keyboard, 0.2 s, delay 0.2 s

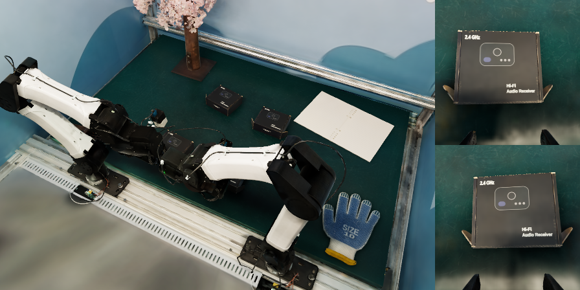R -4 815 539, 22 81 54, 88 7 -47, 55. L -184 811 641, 36 82 46, 85 -7 -53, 54. Camera 899, 0 77 63, 100 0 0

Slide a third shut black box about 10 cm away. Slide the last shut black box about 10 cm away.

L> x1
